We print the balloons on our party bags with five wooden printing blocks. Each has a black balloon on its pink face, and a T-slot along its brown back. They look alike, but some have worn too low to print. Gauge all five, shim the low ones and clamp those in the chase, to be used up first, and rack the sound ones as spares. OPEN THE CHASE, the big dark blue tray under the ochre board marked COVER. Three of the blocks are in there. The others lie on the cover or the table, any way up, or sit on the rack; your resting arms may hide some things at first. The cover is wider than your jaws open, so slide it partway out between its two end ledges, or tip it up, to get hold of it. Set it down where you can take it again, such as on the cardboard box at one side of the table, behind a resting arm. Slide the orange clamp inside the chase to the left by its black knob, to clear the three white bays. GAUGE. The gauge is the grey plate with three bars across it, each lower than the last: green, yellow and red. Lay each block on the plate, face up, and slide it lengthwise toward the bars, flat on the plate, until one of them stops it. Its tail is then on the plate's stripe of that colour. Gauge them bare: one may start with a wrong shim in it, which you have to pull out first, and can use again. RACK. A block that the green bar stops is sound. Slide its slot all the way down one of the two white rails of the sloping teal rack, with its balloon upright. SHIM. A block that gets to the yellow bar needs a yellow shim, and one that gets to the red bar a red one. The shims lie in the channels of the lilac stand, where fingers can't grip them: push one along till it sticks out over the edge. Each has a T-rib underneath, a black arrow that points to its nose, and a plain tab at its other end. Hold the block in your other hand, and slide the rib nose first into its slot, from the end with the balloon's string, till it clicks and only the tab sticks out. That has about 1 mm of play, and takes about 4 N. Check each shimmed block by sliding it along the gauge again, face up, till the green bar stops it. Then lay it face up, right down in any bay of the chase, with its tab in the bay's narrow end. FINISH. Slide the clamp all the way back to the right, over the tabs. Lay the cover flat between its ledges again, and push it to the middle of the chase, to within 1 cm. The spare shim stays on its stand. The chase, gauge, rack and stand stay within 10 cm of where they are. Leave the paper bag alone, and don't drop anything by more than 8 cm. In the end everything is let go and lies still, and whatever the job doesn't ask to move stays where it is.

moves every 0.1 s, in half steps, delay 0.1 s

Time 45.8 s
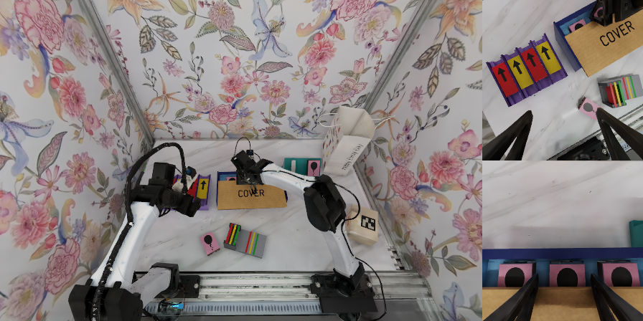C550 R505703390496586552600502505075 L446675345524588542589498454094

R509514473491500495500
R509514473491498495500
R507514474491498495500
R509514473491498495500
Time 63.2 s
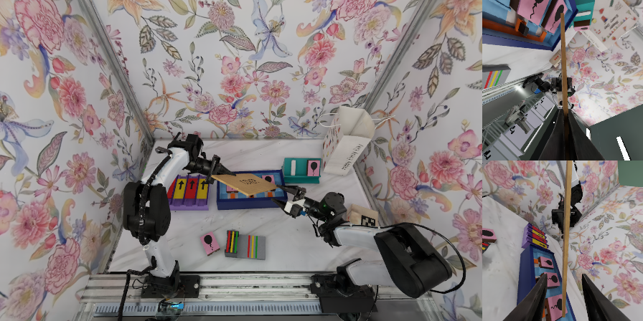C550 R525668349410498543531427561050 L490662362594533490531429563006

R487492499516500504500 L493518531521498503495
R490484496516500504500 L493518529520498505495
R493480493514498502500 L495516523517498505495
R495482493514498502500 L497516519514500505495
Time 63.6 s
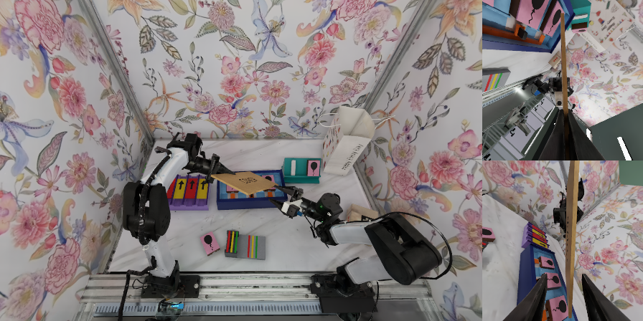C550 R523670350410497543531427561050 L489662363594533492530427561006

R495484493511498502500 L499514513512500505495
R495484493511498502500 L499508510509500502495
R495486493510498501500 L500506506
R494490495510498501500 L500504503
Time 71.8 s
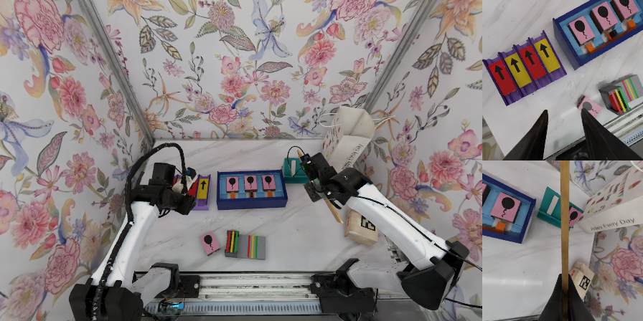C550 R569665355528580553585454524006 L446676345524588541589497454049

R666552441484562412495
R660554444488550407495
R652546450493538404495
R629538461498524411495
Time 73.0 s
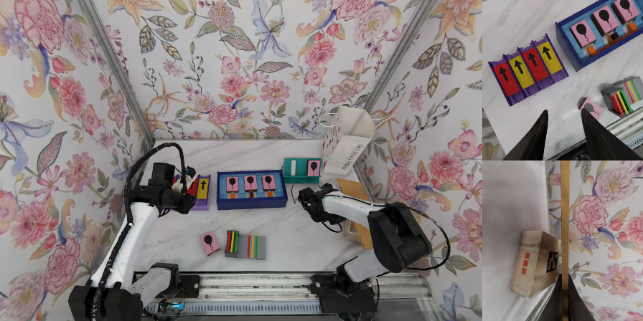C550 R607691343589539523541409499006 L446675345523587543589498455049

R511518497494496483495
R513504495494498483495
R511496494494498486495
R511494491492498488494
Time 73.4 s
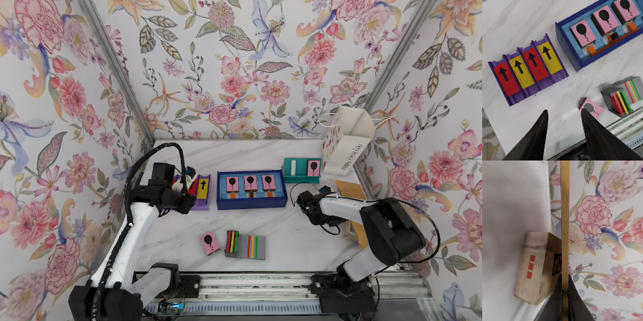C550 R608695344590537524538408498006 L446675345523587543589498455049

R509494490492498488494
R511496488491498489495
R511494488491498489495
R509494490491500489494
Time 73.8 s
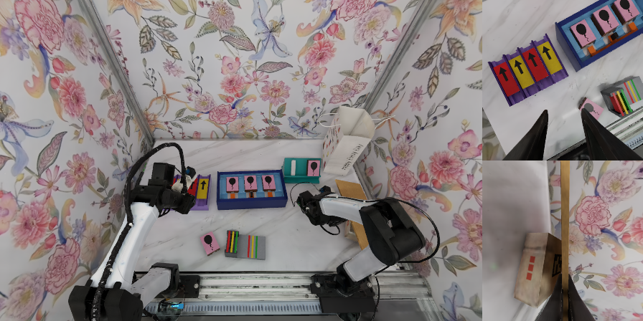C550 R608695344590536524538407498006 L446675345523587543589498454049

R507494493493500490495
R505492494493500490495
R504490496495498493494
R504490498
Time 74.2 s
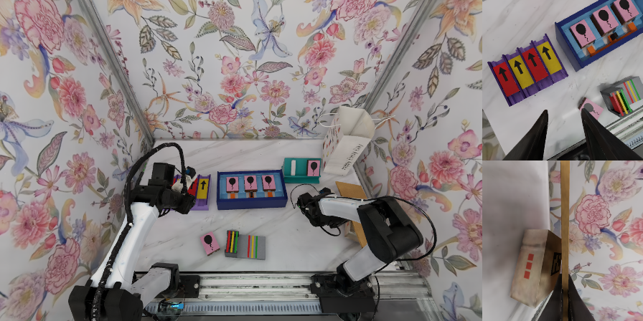C550 R609695343591534523535406501006 L446675345524587543589498454049

R501494501
R500496500
hold
hold
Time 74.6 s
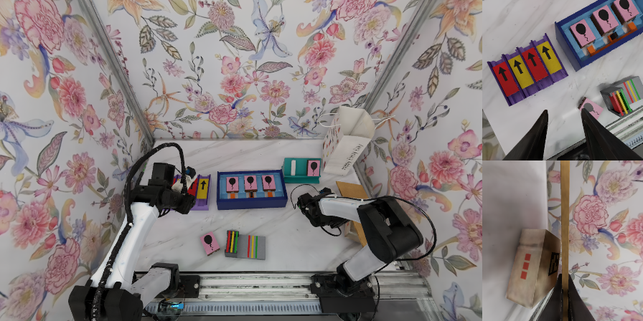C550 R609695343592533523533406501006 L446675345524587542589498454049

hold
hold
hold
hold
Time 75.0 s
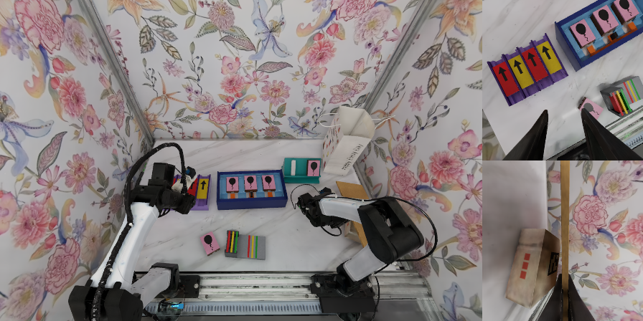C550 R609694343592533523533406502006 L446675345524587542589498454049

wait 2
R503510494
R505520488
R504526490
R503526497
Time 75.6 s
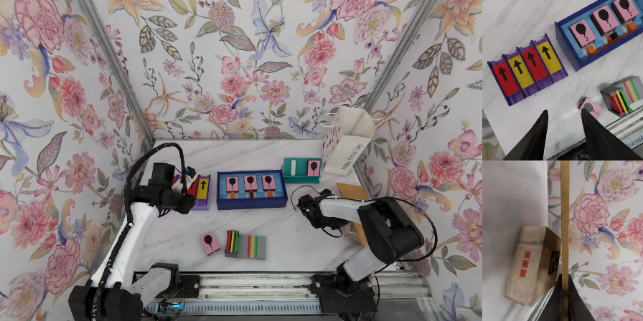C550 R610696341592532523533406503006 L446675345524587542589498454049

R499522504
R499522504
R499518504
R499516501
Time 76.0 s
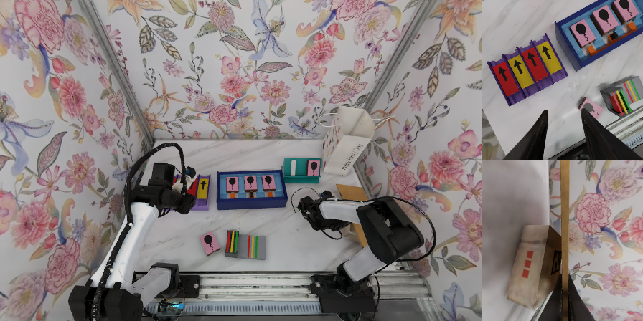C550 R610697341592532524533405502006 L446675345524587542589498454049

R499516501
R499516501
R497522500500502503514
R496530502502502504510
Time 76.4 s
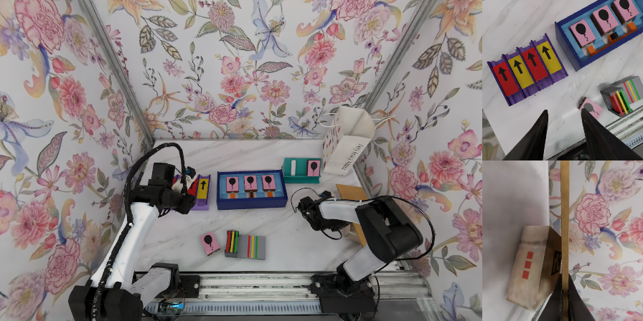C550 R610698341592531524532405502007 L446675345524587542589498454049

R493538499500502506507
R493542499503504506500
R491542498503504506500
R491542498505504507500
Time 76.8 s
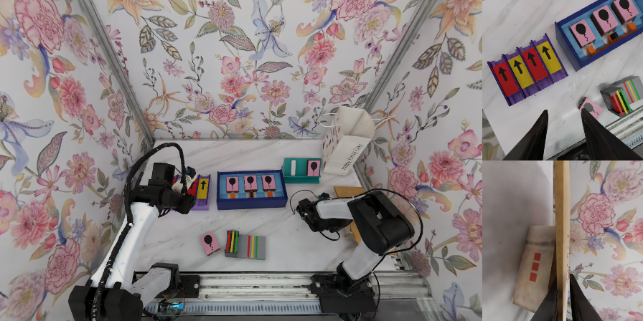C550 R610702341592531523531405504015 L446675345524587542589498454049

R491534498505502507500
R491530498505502507500
R493522496505502507500
R494516497502502507500
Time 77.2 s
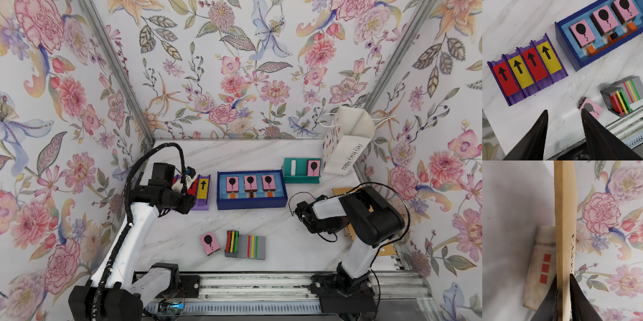C550 R609706341592530523531405503015 L446675345524587542589498454049

R496512496502502507535
R496510496502502507535
R496510496500502506519
R497508494
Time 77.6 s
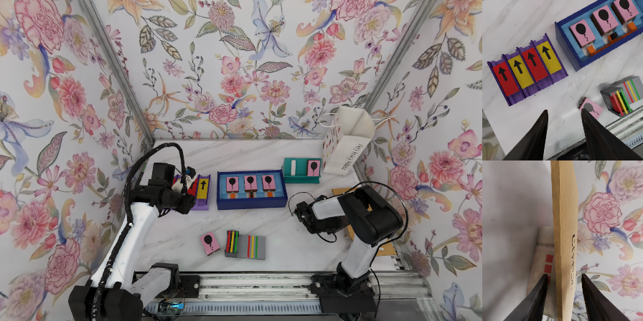C550 R609707341592531524531405502049 L446675345524587542589498454049

R496508496
R498506496
R500504497
R500502497
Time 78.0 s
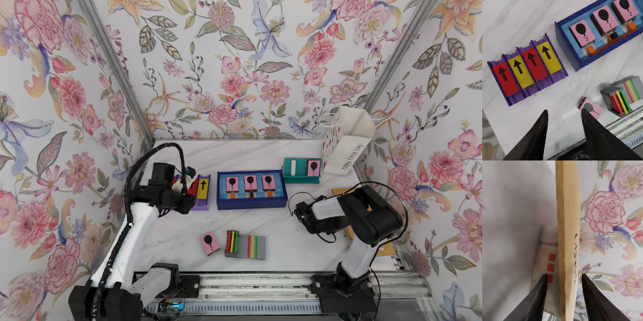C550 R609708341592533523534406501050 L446675345524587542589498454049

hold
hold
hold
R487496496
